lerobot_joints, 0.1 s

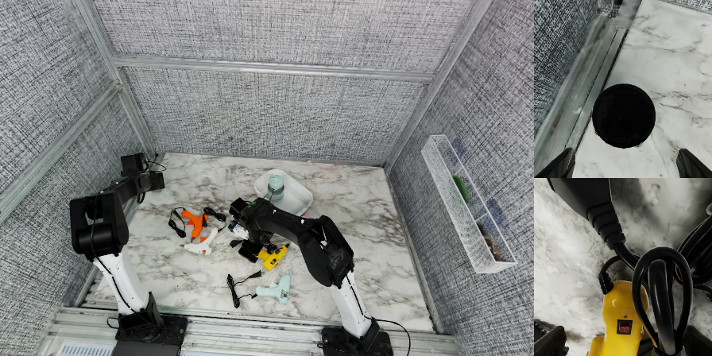R joints 50 125 97 -63 0 -13, 265 7 37, -2 -2 -100, 89 -46 -1, 88. L joints 19 115 79 -11 0 0, 501 472 92, 64 21 -74, 32 -95 0, 79. Camera -111 -30 879, 65 2 -76, 6 -100 2
{"right_j1.pos": 49.8, "right_j2.pos": 125.2, "right_j3.pos": 97.1, "right_j4.pos": -62.9, "right_j5.pos": -0.4, "right_j6.pos": -13.0, "right_grip.pos": 99, "left_j1.pos": 18.8, "left_j2.pos": 115.4, "left_j3.pos": 78.9, "left_j4.pos": -10.7, "left_j5.pos": 0.1, "left_j6.pos": 0.0, "left_grip.pos": 89}

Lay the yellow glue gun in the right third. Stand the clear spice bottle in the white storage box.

{"right_j1.pos": 49.5, "right_j2.pos": 125.8, "right_j3.pos": 95.2, "right_j4.pos": -59.5, "right_j5.pos": -0.2, "right_j6.pos": -12.8, "right_grip.pos": 100, "left_j1.pos": 18.9, "left_j2.pos": 120.5, "left_j3.pos": 83.0, "left_j4.pos": -8.5, "left_j5.pos": 0.2, "left_j6.pos": 0.0, "left_grip.pos": 89}
